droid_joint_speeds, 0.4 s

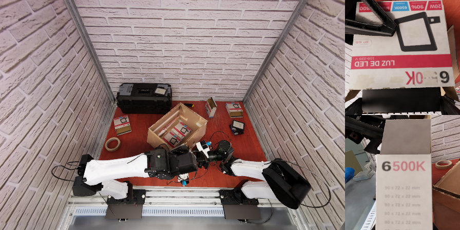R joints 36 75 15 57 -62 11, 144 -22 194, -13 99 -2, 96 12 -25, 37. L joints -82 76 78 -68 -40 84, 146 39 265, 67 -22 -71, -21 86 -46, 90. Camera -128 71 893, 63 -1 -78, 0 -100 2

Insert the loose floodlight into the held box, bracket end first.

[0.00, 0.00, 0.00, 0.00, 0.00, 0.00, 0.62, 0.00, 0.00, 0.00, 0.01, 0.00, 0.00, 0.00]
